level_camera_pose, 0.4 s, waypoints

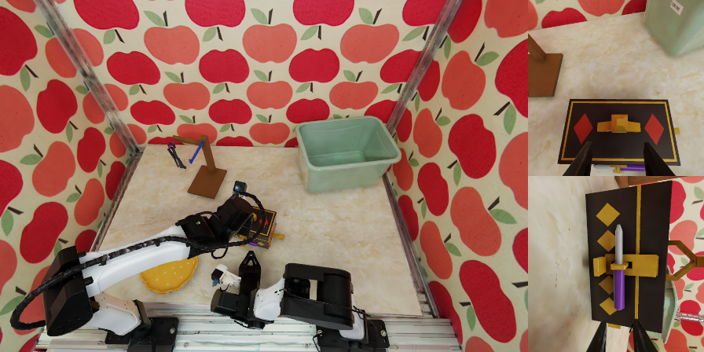R -54 824 295, 2 25 97, 8 -96 25, 25. L -76 693 390, 21 65 73, 96 0 -28, 45. Camera 885, -1 79 61, 100 1 0
R487706324502525597508404525025 L481673348521565573596500472045

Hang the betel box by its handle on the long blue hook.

R486706324502526597509404526025 L483673349524564573595498470046
